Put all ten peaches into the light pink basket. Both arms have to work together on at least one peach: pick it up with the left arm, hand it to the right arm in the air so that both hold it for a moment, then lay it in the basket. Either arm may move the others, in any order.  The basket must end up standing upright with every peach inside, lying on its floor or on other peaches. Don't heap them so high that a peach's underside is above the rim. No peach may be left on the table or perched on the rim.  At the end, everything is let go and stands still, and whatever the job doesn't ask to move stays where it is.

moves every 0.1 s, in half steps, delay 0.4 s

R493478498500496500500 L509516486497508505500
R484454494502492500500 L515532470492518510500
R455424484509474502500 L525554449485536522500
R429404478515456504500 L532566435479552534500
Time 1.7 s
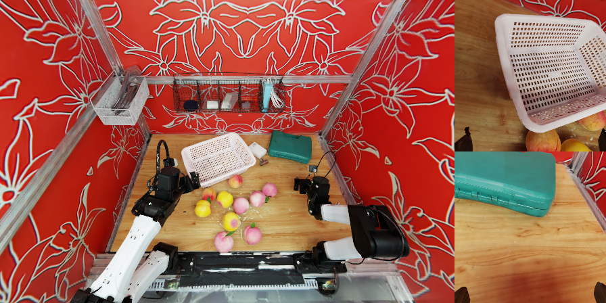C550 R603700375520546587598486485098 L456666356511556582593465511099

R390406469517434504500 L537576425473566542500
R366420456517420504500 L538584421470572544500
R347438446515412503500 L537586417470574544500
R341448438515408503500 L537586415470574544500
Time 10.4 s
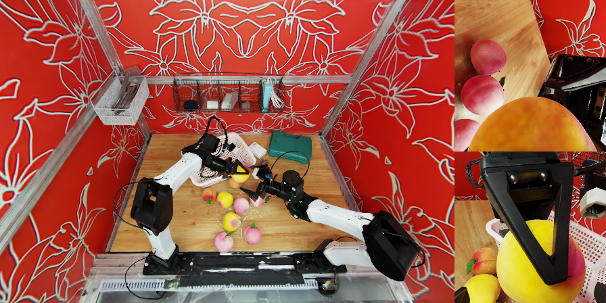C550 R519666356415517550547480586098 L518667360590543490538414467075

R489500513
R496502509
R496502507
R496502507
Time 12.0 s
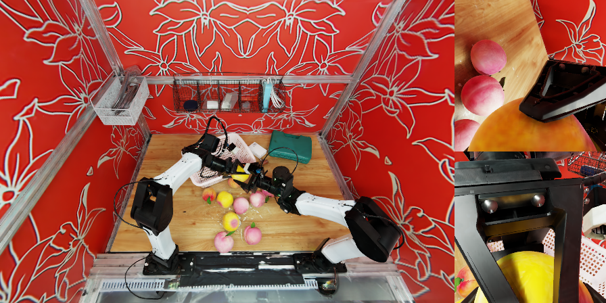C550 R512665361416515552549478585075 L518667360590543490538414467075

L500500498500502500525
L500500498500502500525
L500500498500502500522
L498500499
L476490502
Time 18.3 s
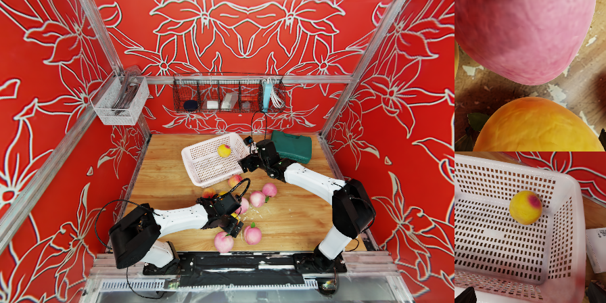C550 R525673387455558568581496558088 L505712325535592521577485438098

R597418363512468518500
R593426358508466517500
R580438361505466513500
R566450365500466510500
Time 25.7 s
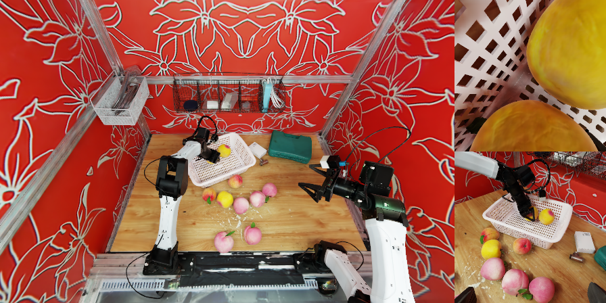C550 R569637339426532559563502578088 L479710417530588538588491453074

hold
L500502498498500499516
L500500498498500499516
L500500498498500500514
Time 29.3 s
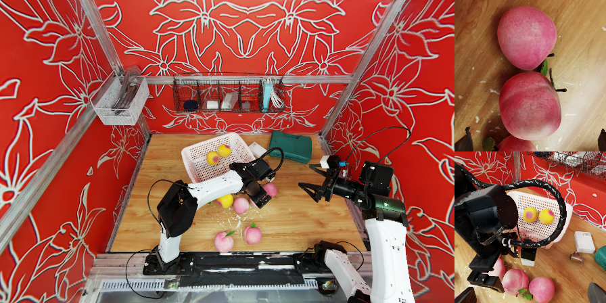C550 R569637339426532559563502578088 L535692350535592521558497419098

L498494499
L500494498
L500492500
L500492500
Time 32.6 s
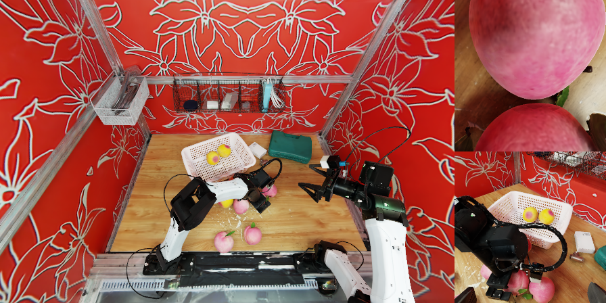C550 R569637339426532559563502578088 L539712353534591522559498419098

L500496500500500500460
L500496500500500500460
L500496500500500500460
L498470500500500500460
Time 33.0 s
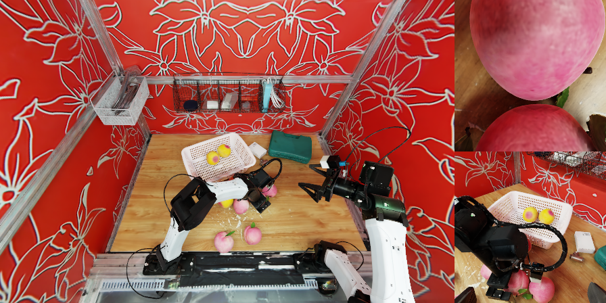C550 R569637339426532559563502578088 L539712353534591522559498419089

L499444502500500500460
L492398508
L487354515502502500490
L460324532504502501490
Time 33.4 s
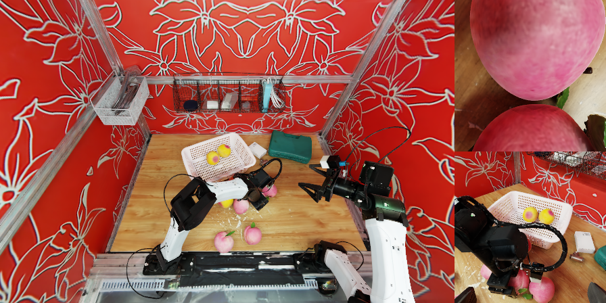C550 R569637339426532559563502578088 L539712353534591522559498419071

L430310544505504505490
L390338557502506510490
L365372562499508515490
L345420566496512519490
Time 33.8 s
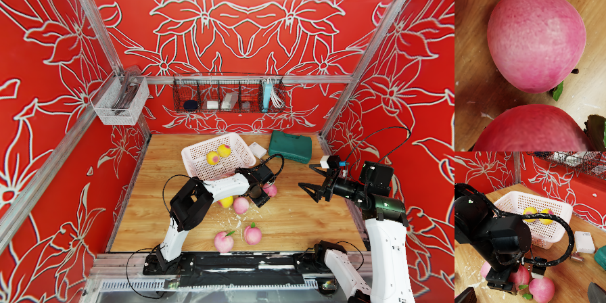C550 R569637339426532559563502578088 L539703355532592521559498419071

L343446567494514518490
L348468568496518515490
L357486572497520513490
L364508574497520511490
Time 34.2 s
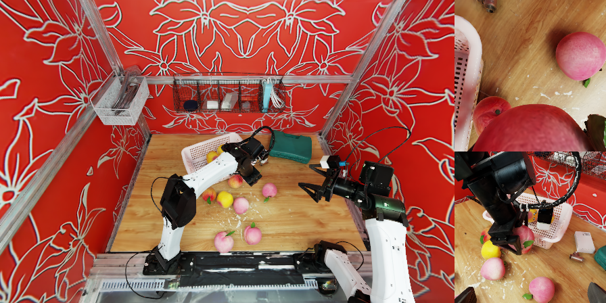C550 R569637339426532559563502578088 L524679369529592526561504421071

L369524579495522512490
L375538580496522509490
L380546581498522509490
L396572571500520508490
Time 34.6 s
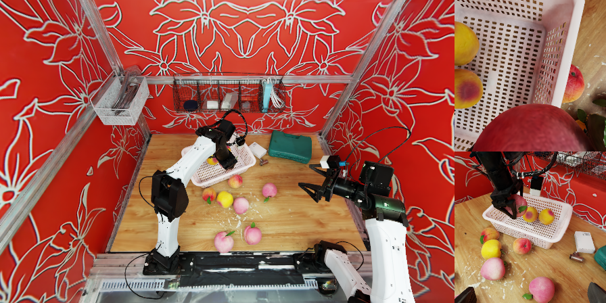C550 R569637339426532559563502578088 L498674384521594526560509421071

L411590567501520506490
L442600551505518503490
L462608538504516501490
L486592526504514499490
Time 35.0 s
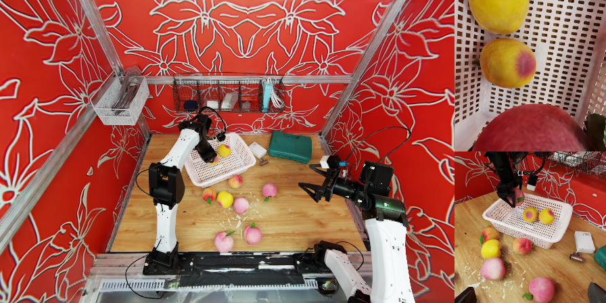C550 R569637339426532559563502578088 L474683399514596523557511419071

L496574526507510496490
L503550522509508494490
L504538516507506494490
L503522512505504495490
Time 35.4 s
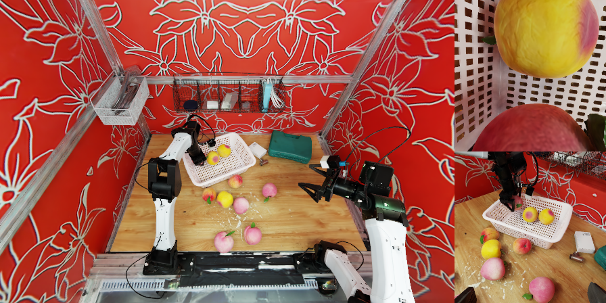C550 R569637339426532559563502578088 L462700405511597520552511416071

L504512507502504493490
L505506503501502494490
L504504499499502494490
L503504497499502494490
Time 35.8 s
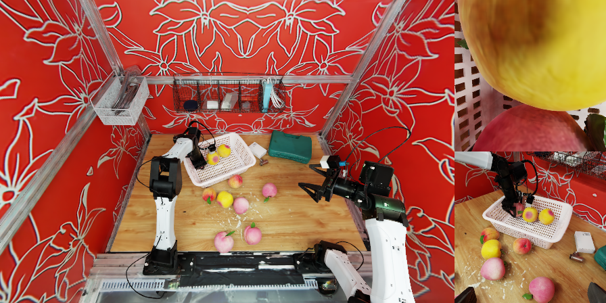C550 R569637339426532559563502578088 L462709407511597522550514414071

L503504495497502495490
L503504495497502495490
L503504495
L503504495
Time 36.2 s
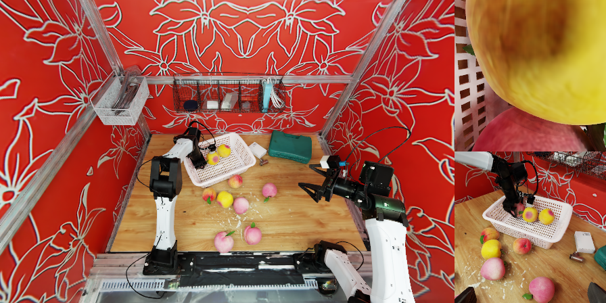C550 R569637339426532559563502578088 L462709408511596524550515415071

L501502496
L501500498
hold
hold
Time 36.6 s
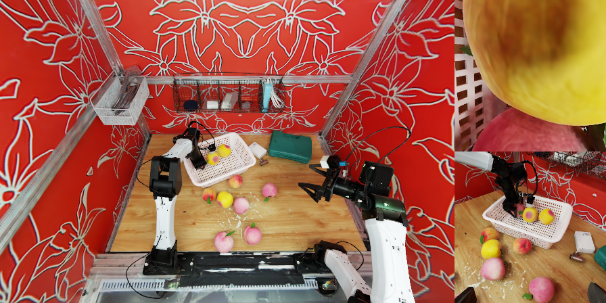C550 R569637339426532559563502578088 L462710408513596523550514414071

hold
hold
hold
L500496502502500501516
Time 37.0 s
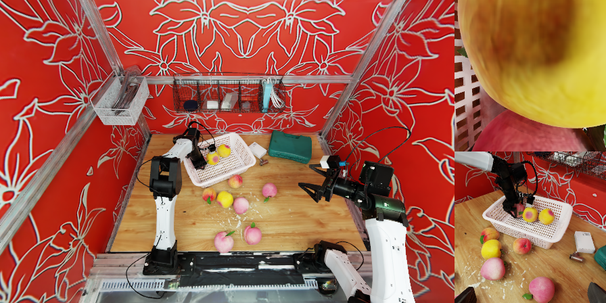C550 R569637339426532559563502578088 L463710408514596523549513414071

L500496502502500501516
L500496502502500500514
L500494500
L501472496
L502450491
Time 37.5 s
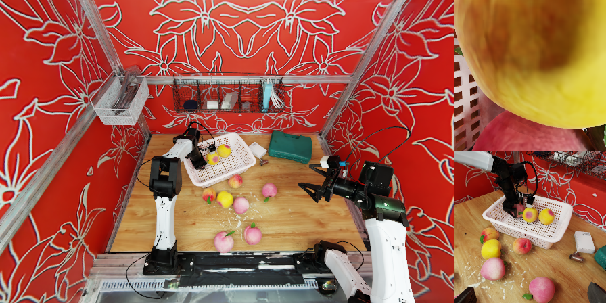C550 R569637339426532559563502578088 L463710408514596522549513414078

L508410482
L517370475
L538336462507498494500
L557318447506496490500
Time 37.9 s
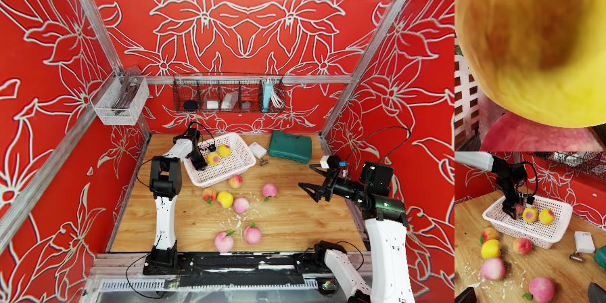C550 R569637339426532559563502578088 L463710407514597522549512414085

L592338428503494489514
L613368415497492486514
L632412406492490485507
L638440409492488485500
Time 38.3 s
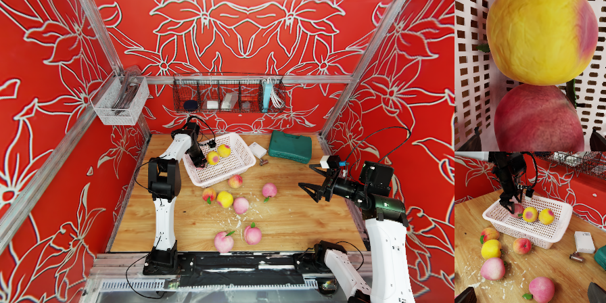C550 R569637339426532559563502578088 L465696405515596522549512414085

L640464415496484484500
L641476421498482484500
L641488429500480484500
L642492441503480485500
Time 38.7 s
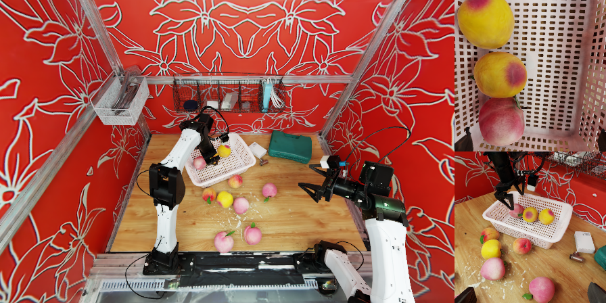C550 R569637339426532559563502578088 L484679394520596522548510413098

L641498445504480485500
L640506450504480485500
L641520455504478485500
L642536459503478487500
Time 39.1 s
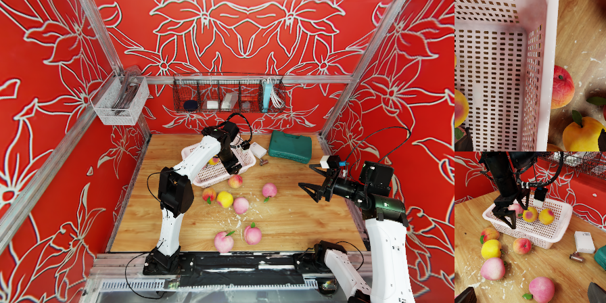C550 R569637339426532559563502578088 L509679380525595518549503413098

L629542471503480487500
L614542479505480488500
L579538493506482490500
L553536506508484492500
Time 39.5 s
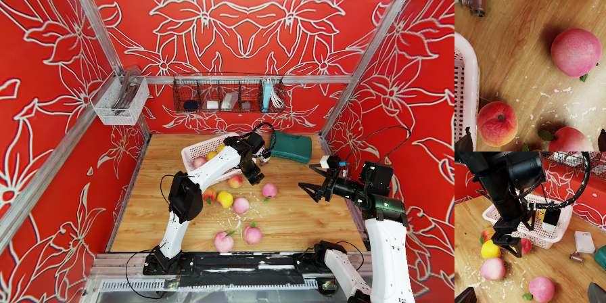C550 R569637339426532559563502578088 L532681368530594518552500414098

L527520518508486492500
L513510519509488494500
L508506515505492497500
L505504511506492499500
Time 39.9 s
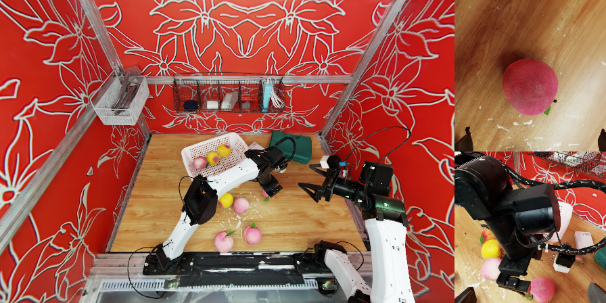C550 R569637339426532559563502578088 L549690360532593517554496416098

L502502510504494501500
L502502508504494501500
L500502508504496501500
L501502506
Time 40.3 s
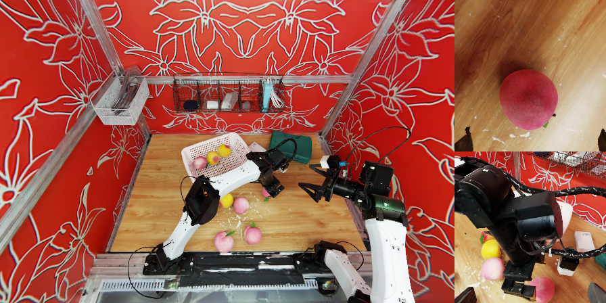C550 R569637339426532559563502578088 L551692361535592519556496418098

L501504504
L500504500
L498504499
L498504499
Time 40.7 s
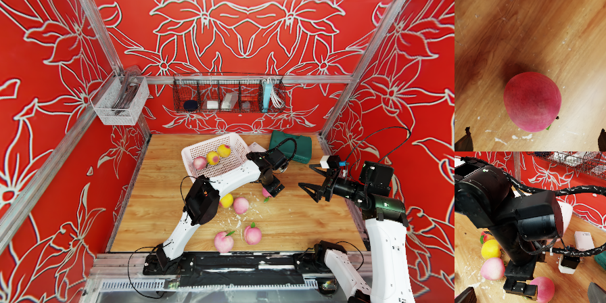C550 R569637339426532559563502578088 L551691362534591522558498419098

L498504499
hold
hold
L506522501
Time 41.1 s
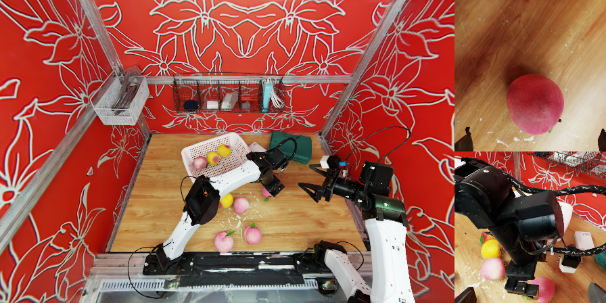C550 R569637339426532559563502578088 L551692363534591523559498419098

L511544503
L516568506
L521582509
L523572511
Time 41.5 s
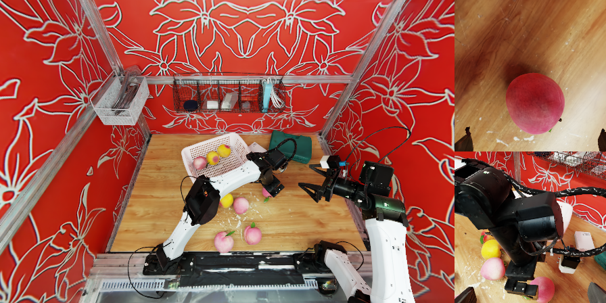C550 R569637339426532559563502578088 L551692363534591523559498419098

L526558512
L525540510502500493500
L523532511502500493500
L518520506
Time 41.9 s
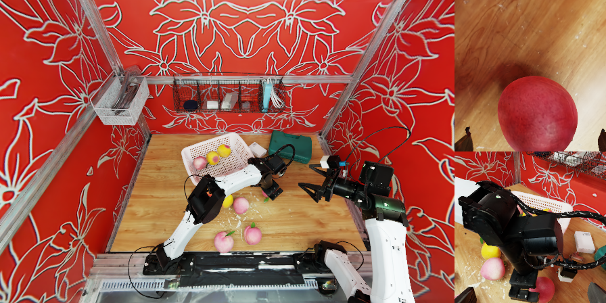C550 R569637339426532559563502578088 L552704364531593521559498419098

L513510501
L508500498
L506496499
L505498497
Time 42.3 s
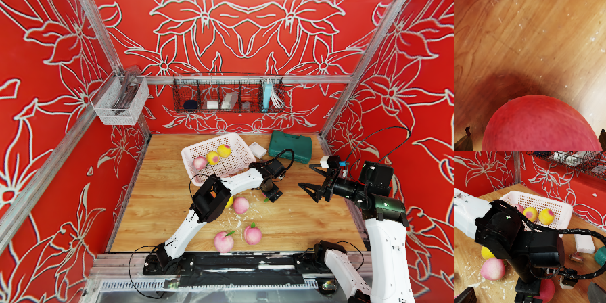C550 R569637339426532559563502578088 L554712365532592522559498419098

L505496497
L503498497
L503498497
hold
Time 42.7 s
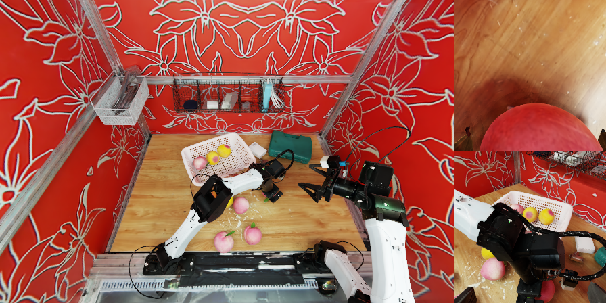C550 R569637339426532559563502578088 L555713366533592523559498420098

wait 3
L500498500500500500460
L500496500500500500460
L500496500500500500460
L500496500500500500460
L495472495500500500460
L490446492500500500460
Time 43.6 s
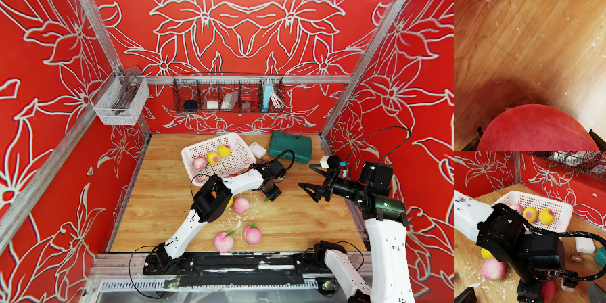C550 R569637339426532559563502578088 L555713365533592523559498420074

L480402486501502498490
L473356482
L456312498508506492490
L443288518511510487490
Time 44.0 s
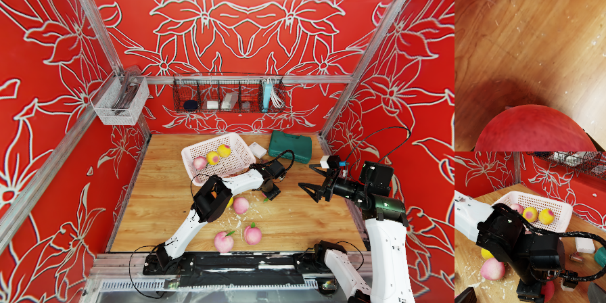C550 R569637339426532559563502578088 L555713365533592522559498420068

L414316554511514487490
L385360587508514492490
L368410608505516497490
L368436610504520499490
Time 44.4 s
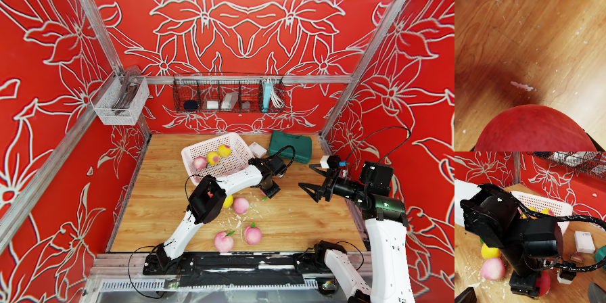C550 R569637339426532559563502578088 L551699363532592521559498419068

L381446605505526497490
L392460604505528497490
L411518598501530498490
L427566590500530498490
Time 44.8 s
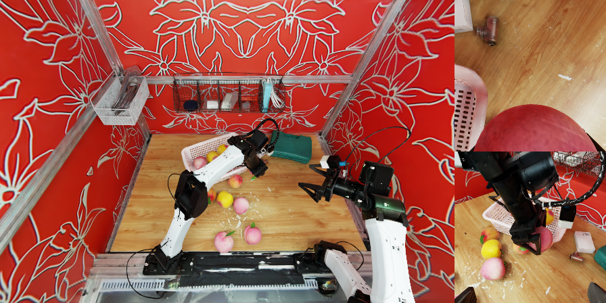C550 R569637339426532559563502578088 L534678379537589525558499419068

L470620555498530499490
L510644535501528496490
L534632523506524492490
L550606529514520488490
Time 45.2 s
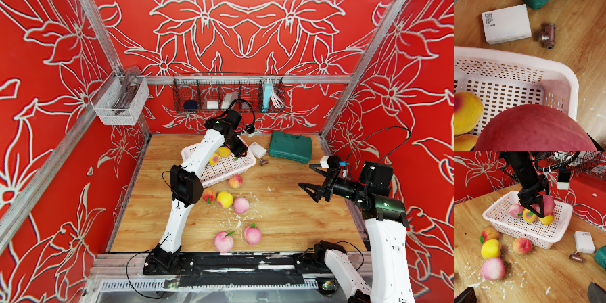C550 R569637339426532559563502578088 L515673401541587528554502416068

L548572536518514488490
L539558534516510488490
L529542526512508491490
L523536519508508492490
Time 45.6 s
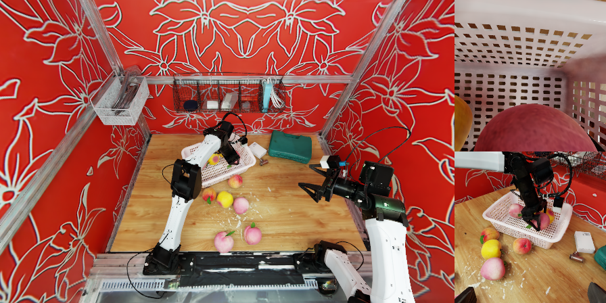C550 R569637339426532559563502578088 L511698404540590518547497412068

L517522510507506494490
L514512505505506495490
L511506502503506495490
L511500502503506495490
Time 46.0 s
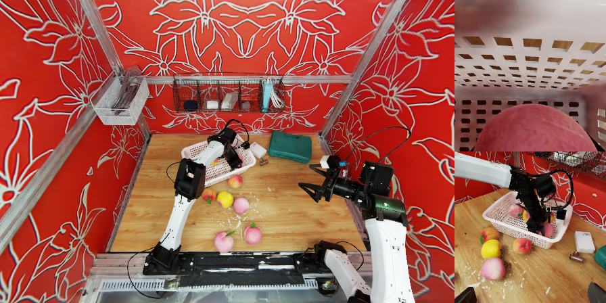C550 R569637339426532559563502578088 L516708408543588521544500410068

L508500500501506496490
L508500498501506496490
L505502497500506498490
L504502499
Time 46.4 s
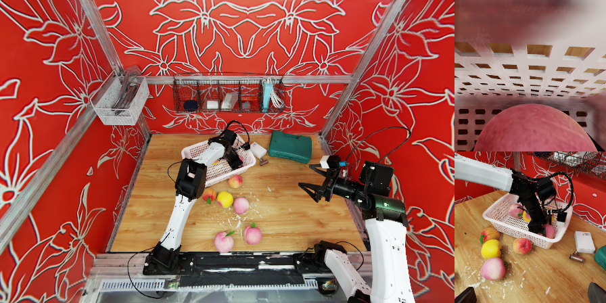C550 R569637339426532559563502578088 L517710409544587523544501410068

L501504498
hold
hold
L500496500
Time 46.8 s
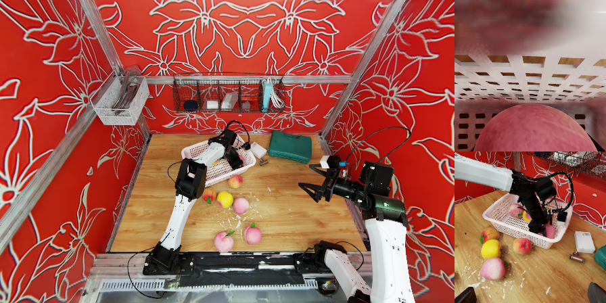C550 R569637339426532559563502578088 L518710409546586522542501409068

hold
L500496500
L500496502
hold
